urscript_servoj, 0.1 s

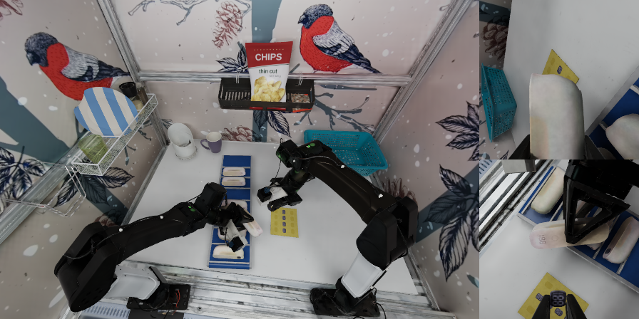R joints 29 99 95 -84 -30 -91, 236 -75 200, -24 47 -85, 86 51 4, 12. L joints -40 78 42 -9 32 105, 213 12 122, 11 -79 -61, -33 55 -77, 39. Camera -102 9 802, 68 4 -73, 3 -100 -3
servoj([0.5120, 1.7262, 1.6542, -1.4676, -0.5296, -1.5927]) # right
rq_move(222) # right
servoj([-0.7008, 1.3630, 0.7310, -0.1560, 0.5643, 1.8255]) # left
rq_move(145) # left

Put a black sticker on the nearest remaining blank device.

servoj([0.5762, 1.6745, 1.5324, -1.3962, -0.5889, -1.6323]) # right
rq_move(235) # right
servoj([-0.7092, 1.3339, 0.7292, -0.1131, 0.5706, 1.8237]) # left
rq_move(181) # left
